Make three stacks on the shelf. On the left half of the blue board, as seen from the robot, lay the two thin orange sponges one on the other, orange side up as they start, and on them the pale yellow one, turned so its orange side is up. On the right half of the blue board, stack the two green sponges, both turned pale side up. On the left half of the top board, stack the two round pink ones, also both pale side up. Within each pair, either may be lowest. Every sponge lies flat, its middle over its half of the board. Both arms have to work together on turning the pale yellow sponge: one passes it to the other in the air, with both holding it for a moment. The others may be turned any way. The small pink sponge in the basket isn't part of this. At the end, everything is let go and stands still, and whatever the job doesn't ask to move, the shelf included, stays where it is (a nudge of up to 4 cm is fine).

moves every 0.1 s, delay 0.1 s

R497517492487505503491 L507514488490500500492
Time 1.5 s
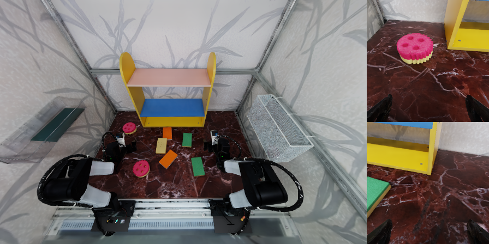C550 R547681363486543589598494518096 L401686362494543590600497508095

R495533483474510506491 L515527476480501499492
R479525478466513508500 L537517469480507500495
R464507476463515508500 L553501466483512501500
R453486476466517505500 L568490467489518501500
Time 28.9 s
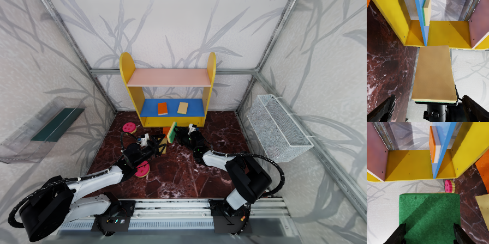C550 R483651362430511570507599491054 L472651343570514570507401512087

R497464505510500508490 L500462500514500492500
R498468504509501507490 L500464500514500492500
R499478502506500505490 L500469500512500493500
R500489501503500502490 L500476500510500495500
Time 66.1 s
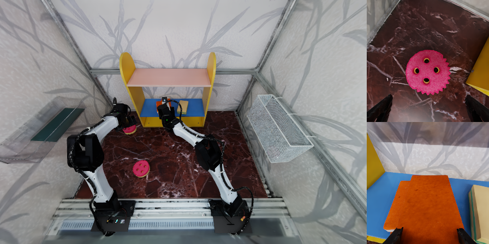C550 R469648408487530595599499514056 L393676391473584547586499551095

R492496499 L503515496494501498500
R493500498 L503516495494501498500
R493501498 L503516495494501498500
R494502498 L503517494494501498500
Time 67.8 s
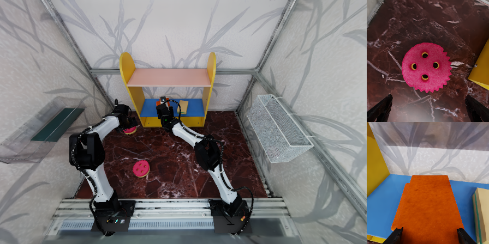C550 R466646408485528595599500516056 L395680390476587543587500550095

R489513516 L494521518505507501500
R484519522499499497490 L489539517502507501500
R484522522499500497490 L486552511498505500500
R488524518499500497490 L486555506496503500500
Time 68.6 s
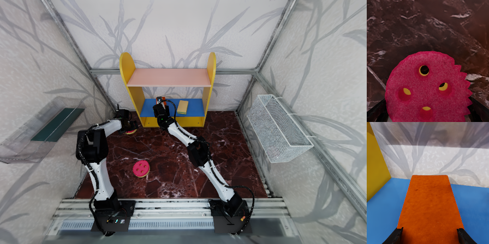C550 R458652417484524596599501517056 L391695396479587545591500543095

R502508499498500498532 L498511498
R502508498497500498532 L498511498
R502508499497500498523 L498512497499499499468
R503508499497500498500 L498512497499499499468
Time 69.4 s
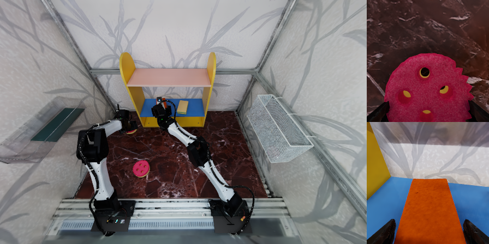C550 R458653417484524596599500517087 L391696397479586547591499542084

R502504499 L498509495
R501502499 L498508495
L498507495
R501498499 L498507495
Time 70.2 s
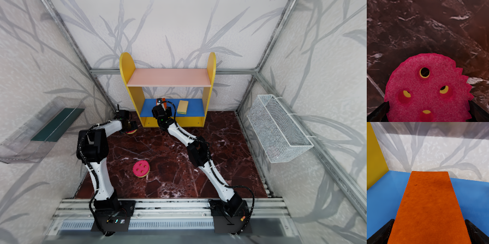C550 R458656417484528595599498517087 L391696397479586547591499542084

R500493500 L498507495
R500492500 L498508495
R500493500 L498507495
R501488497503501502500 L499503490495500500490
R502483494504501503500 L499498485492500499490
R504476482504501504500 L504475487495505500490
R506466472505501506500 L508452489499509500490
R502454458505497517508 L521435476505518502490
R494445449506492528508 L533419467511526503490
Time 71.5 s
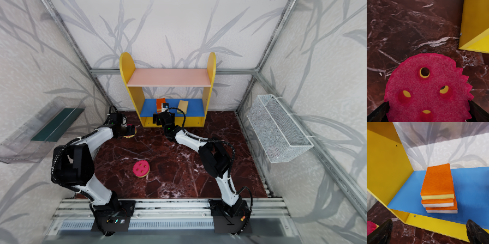C550 R463647392462523589590531531095 L400678375493583555599500513084

R528474457485463557500 L560450491533549513490
R531471453483459554500 L565447515538552515490
R535472438482456548500 L571441533543554517490
R538473425482454541500 L574439535546554518490
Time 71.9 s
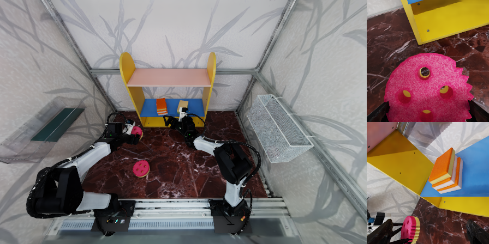C550 R477646381431510571551577539095 L417672367515570570594512468084

R539482418482457531500 L575439529549553520490
R539489418483460523500 L575441522551551521490
R530495434488470514500 L574439511554549521490
R523500450491479508500 L572437503557547520490
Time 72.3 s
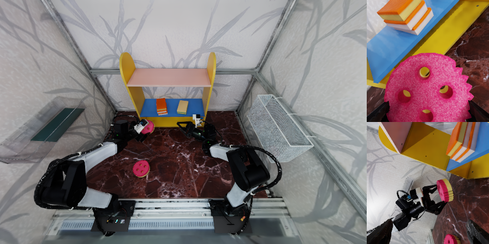C550 R493644362410496544511595531095 L437664376544547577564544437084

R511499469496487504500 L570438493559544520490
R504498481499492503500 L568439485561542519490
R500498489500495502500 L565442476563539518490
R500501493 L561445469565537516490
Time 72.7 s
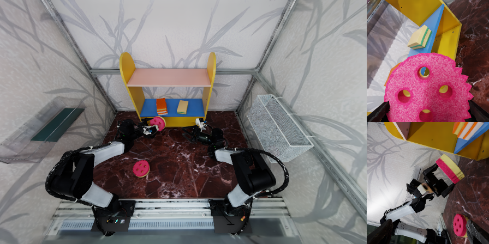C550 R497643353406493533502597526095 L456655375569523568525581447084

R501503495 L556449463566534514490
R501503496 L552454458566532512490
R501503498 L543462459556527508490
L536470462546522505490
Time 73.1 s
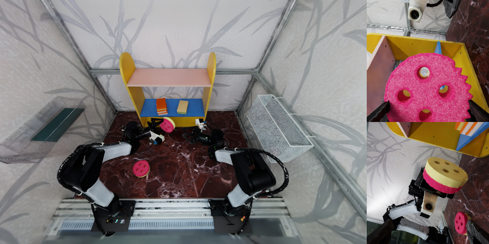C550 R497643351405492531500597526095 L472648367588502548501600493084

L524476472532515503490
L515480481521509501490
R500502501 L508482488513505500490
R500502501 L506483491509504499490
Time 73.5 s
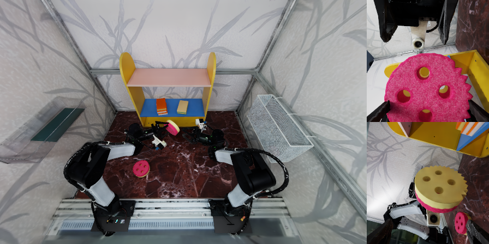C550 R497643351405492531500596526095 L478645361594495535498598520084

R500502501 L506485492506503499490
R500502501 L506486493505503498490
R500502501 L506486493505503498490
L505487494504502498490
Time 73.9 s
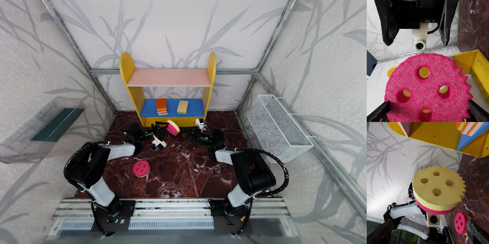C550 R497643351405492531500596526095 L479645361594494533498597523084

L503489496503501499490
L501490498
L500491499
L499491499
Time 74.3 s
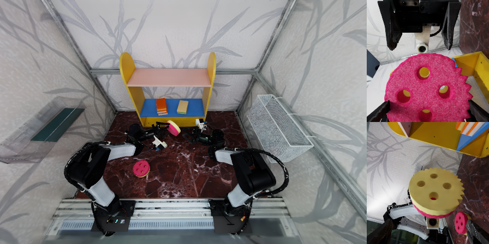C550 R497643351405492531500596526095 L480644359595493531499597525084

L499492500
L500494500
L500497501
hold
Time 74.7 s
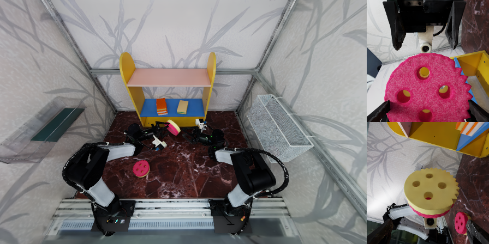C550 R497643351405492531500597526095 L480642359595492531500596526084

hold
hold
hold
hold
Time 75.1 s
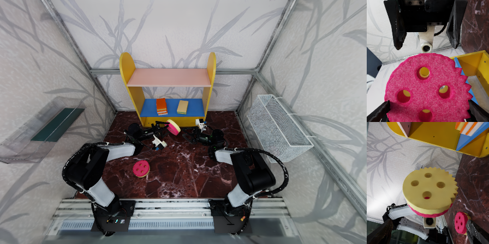C550 R497643351405492531500597526095 L480642359595492531499597526084

R495500505500502500500
R491500509499504500500
R478500513499503500500
R467496516
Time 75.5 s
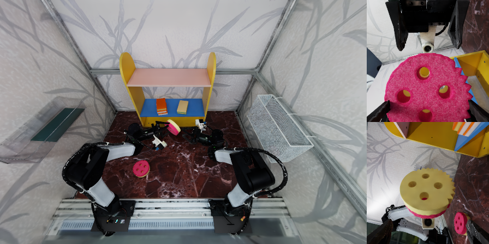C550 R497645352405493532501597524095 L480642359595492531499597526084

R465492515502501501500
R470491513503501501500
R483492510503502501500
R490492507503502501500
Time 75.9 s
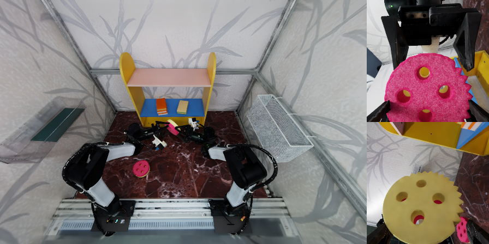C550 R487645355405493530500597524095 L480642359595492531499597526084

R495494505502502501500
R496494504
R496494504502502501468
R495493504502502501468
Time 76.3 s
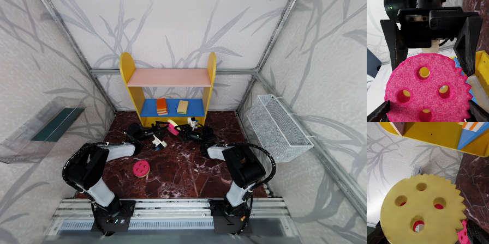C550 R486644356405492530500597525087 L480642359595493532499597525084

R496497504501501500484 L500497499
R496499503500501500487 L501498498
R497500502500501500487 L501498498
R498500501499501500487 L502499497
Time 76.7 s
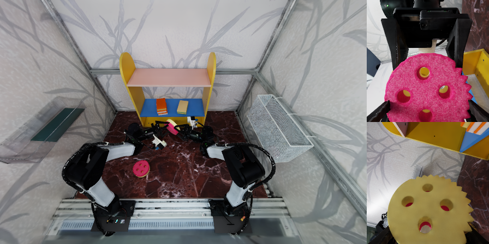C550 R485643356405491531500596526078 L479642360594493533499597525084

L503499497
L503500496
L503500496
L503500496
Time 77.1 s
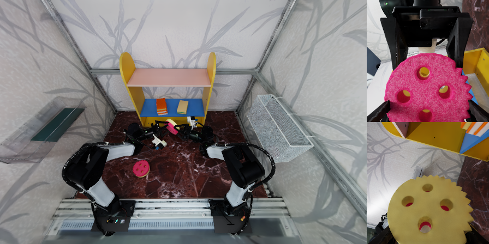C550 R485643357406491532500596526078 L479642361594492534499597526084

L503500496
L503500496
L503500496
L503500496
L503500496
L502500496500503500514
L502500496500503500512
L502500495500503500510
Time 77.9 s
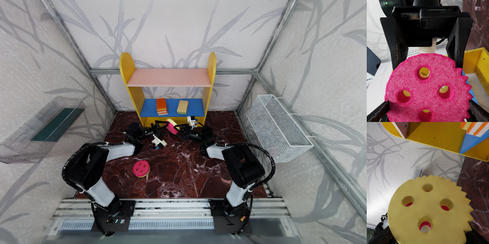C550 R484643357406491532500597526078 L479642360594492532499597526090

L498500501
R504500501 L492499502501498499500
R504499500501499500490 L488498500501499499500
R509500497505499499490 L473505496498499500500
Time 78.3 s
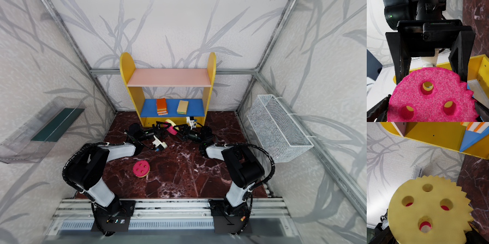C550 R483643356405492531500597525078 L481642357596492528500597526095

R512500494508499498490 L459512493494499502500
R519502495522502493490 L456524505480496505500
R524503494535504488490 L459533520467493507500
R521498492550503484490 L477536532454494510500
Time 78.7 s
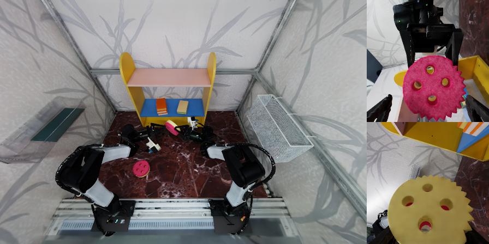C550 R487646357405494532504595531078 L472643355597495525499597522095

R516490490561501482490 L489536540446494512500
R512488489568500480490 L494529534442495514500
R512490489570500479490 L493535525438495516500
R512492489570501478490 L489540506433495517500
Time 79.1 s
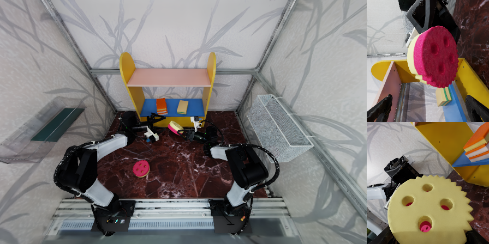C550 R492647357406496533522566571077 L472639365596511524491599491095

R512492489570501478490 L487538493431496518500
R512492489570500478490 L484526477432496518500
R512492490570500478490 L482514465432497518500
R506494496560502481490 L481504462441497516500
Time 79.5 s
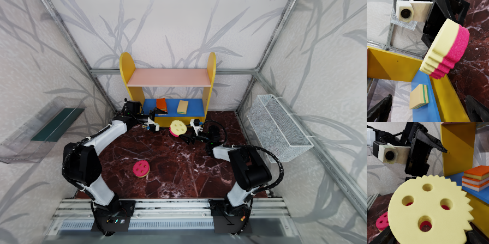C550 R495646357406497533533506594077 L472637367594531514480584449095

R500494501550503484490 L482497463449497515500
R483493502535501489490 L484504471462498512500
R470490505524499494490 L485515480472497509500
R469489504516498497490 L486527488478497508500
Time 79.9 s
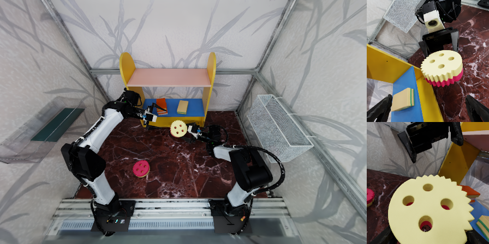C550 R494646357406498533531461587077 L471627360591541503474563427095

R479494503509498499490 L488528494482497507500
R493498502505500500490 L490525498486497506500
R499497503504500500490 L490522500488497506500
R500496502504500501490 L490521501489497505500
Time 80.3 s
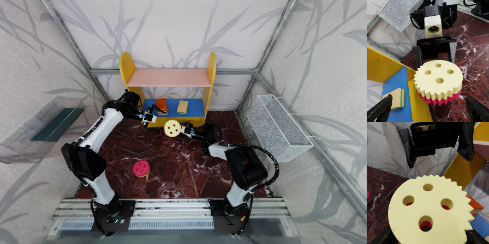C550 R487645357405498530528454584077 L470629358590543500473556422095

R500495502504500501490 L490521501489497505500
R500495501503500501490 L491519501491498505500
R500495501504500501490 L492514500494498504500
R500494501504500501490 L494507500497498503500
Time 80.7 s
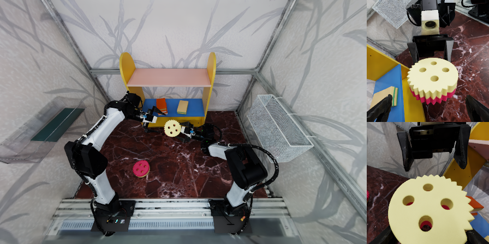C550 R487645358405498530528454584077 L469633358589545497472550418095

R500495501503500501490 L497501499
R500495500
R500497500
L500498499
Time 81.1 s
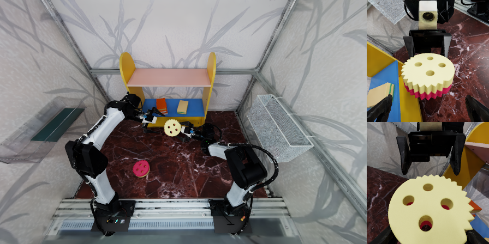C550 R487644358405497530528452583077 L468634358588547497472547416095

L500498499
L500498499
L500498499
L500498499
hold
L500498499
L500498499
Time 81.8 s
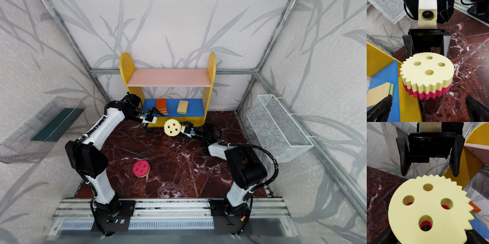C550 R487644358405496530528452583077 L468634358588547497472547416095

L500497499
L500497500
L500498500
hold
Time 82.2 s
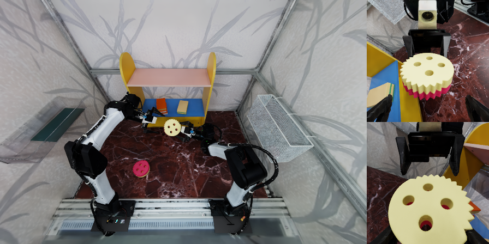C550 R487644358405496530528452583077 L468634358588547497472548417095

hold
L506500505501499500500
L512501511502497500500
L523507508
L533514503
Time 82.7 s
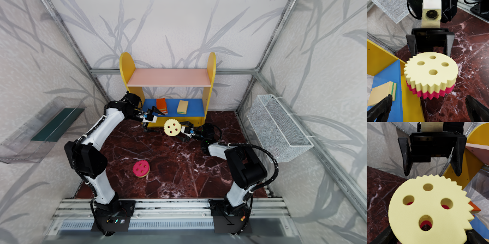C550 R487644358405496530528452583077 L469634359588547500474548416095

L534516497499501501500
L529513497
L516507500501500500500
L508507501
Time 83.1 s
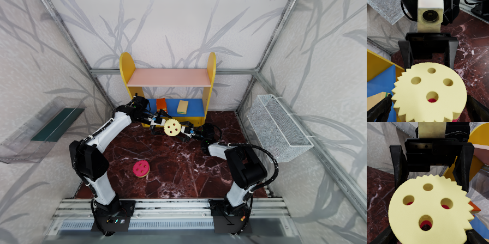C550 R487644358405496530528452583077 L478639357588547497472547416095

L504502502
L503500501
L503500501501500500468
L503501500501500501468
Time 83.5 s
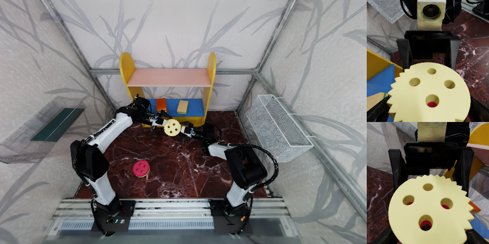C550 R487644358405496530529452583077 L479640358588547498473547416089

L503501500501501500482
L502501501501500500482
L502501501501500500482
L502501501
L502500501
L502500501
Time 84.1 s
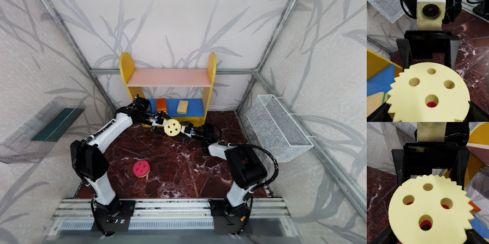C550 R487644358405496531528452583076 L479640358588547498474546415082

hold
hold
hold
hold
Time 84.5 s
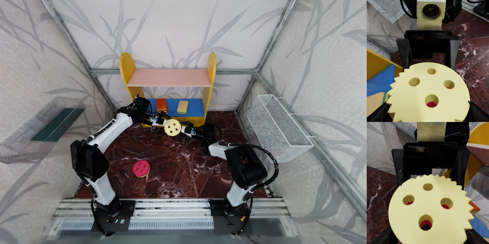C550 R487644358405496531529452583076 L479640358588547498474547416082

R500500499500500500520
R501500499500500500520
R501500499500500500514
L499501498
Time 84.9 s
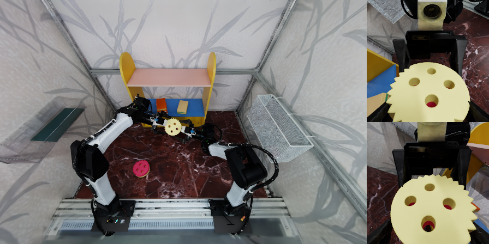C550 R487644358405496531529452583095 L480639358588547499474549417082

R503500496501498500500 L498502497497501501490
R506499492501497500500 L497503495497501501490
R521502489499498500500 L491501499496498503490
R535505487498500500500 L486499504495494504490
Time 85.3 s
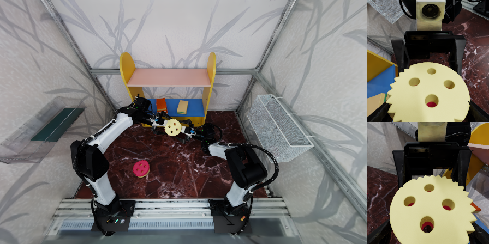C550 R487645358405497530528452583095 L480640358588548498473548416082

R530511485491503498500 L478490512494479507490
R514513482486505497500 L469480521493465509490
R479522470480502493500 L463464525493451505490
R455536461474500489500 L461453528493443500490
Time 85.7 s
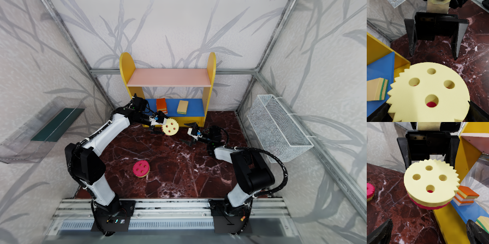C550 R495648354406501534530460586095 L475639359583555511485540410082

R441548462470498483500 L459445540494438491490
R440557470469499477500 L457440552495435484490
R444557477472501472500 L453435556497436475490
R444558479475501469500 L449429554500437468490
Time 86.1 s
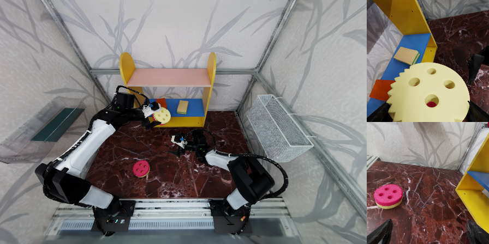C550 R474659341405523523518480596095 L464622367568553552537536414082

R451564468478500465500 L445415544506441462490
R458567459480498462500 L442401534512444457490
R465557453486496465500 L449403529515455460490
R469546452491494469500 L456411528516465465490
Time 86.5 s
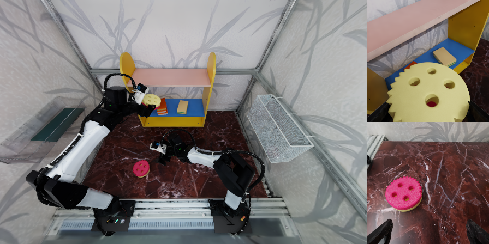C550 R453673330416553510509495599095 L451606378543537582584517449082

R481530465495495478500 L468436536513477475490
R489519478497497486500 L477461545509485484490
R500512491498499492500 L486486542505491491490
R504508500499501495500 L491499532502494496490
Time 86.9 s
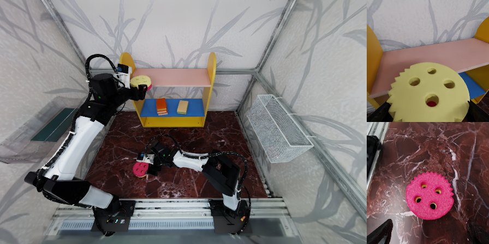C550 R444681317427568501501499600095 L444586387530518593595500469082

R503506500500500497500 L493496516502495497490
R501504501 L493486509505496497490
R501503501 L492483506505496497490
R501503501 L493486507505497498490
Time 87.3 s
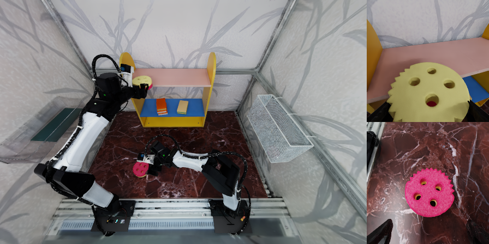C550 R444682317429570502501499600095 L443589391529520594596498471082

R500502500 L493486507505497498490
L493487507505497498490
L494489507504497498490
L496494506503498499490
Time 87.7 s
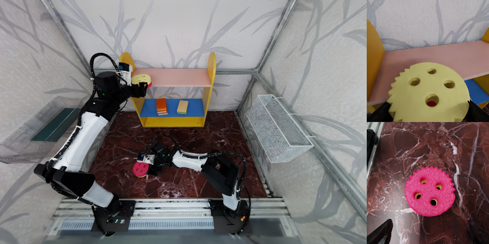C550 R444683317430571501501500600095 L442587391528517594596498472082

L499499504
L500501502
hold
hold
